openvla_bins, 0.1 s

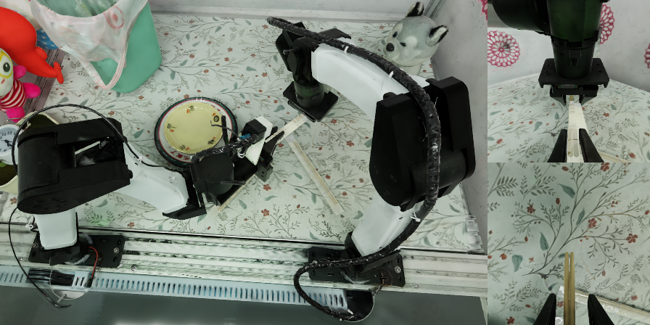R 159 -123 742, 23 22 95, 72 62 -31, 29. L 68 -59 665, 69 -64 32, 72 63 -30, 13. Camera 717, -1 -43 -90

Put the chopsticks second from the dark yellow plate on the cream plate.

128 129 128 128 128 128 85 128 128 128 128 128 128 0
